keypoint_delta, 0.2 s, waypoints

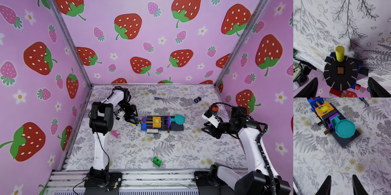R 334 702 357, -53 74 41, 62 1 78, 34. L -77 814 480, 51 81 -28, 3 31 95, 80. Camera 883, 0 77 64, 100 0 0

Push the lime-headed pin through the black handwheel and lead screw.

R500500500497500496502500504 L468472498503496508496513513
